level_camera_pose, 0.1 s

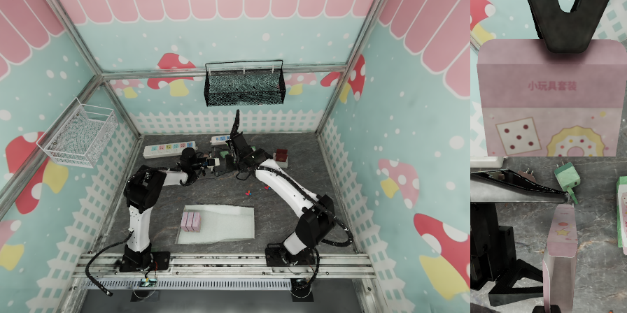R -27 691 491, -31 77 55, 95 19 25, 3. L -50 753 542, 99 -2 10, 10 59 -80, 91. Camera 922, -2 80 60, 100 2 0
R493673373469577555595519525003 L487688386599498510510559420091

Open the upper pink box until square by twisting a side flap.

R493673373469577555595519525001 L487689386599498510509559420087
